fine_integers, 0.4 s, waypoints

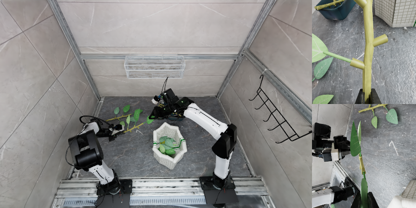R 320 82 259, 7 74 -67, 32 -65 -69, 9. L 310 285 103, 29 -78 -56, -95 -18 -23, 9. Camera -127 77 902, 65 -3 -76, -4 -100 1
31969,8190,25867,-22911,-3364,-2447,933,30956,28523,10289,17937,-16784,11638,861

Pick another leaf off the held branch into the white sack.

31252,6334,28262,-23583,-3526,-2488,0,30838,28743,9868,18082,-16980,11373,0
